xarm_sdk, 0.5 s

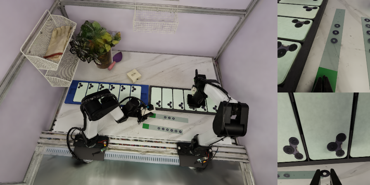R 253 -298 60, -4 0 -100, -9 -100 0, 13. L 196 -46 14, 16 -86 -48, -98 -17 -1, 2. Camera -158 34 919, 49 1 -87, 7 -100 2
right.set_servo_cartesian([253.3, -297.7, 60.1, 179.9, 2.4, -5.0])
right.set_gripper_position(124)
left.set_servo_cartesian([195.8, -45.8, 13.7, -178.4, -61.3, -81.4])
left.set_gripper_position(17)

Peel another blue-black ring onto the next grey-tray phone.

right.set_servo_cartesian([275.4, -311.3, 60.5, 180.1, 0.0, -4.3])
right.set_gripper_position(58)
left.set_servo_cartesian([193.8, -41.9, 6.0, -180.1, -59.7, -79.9])
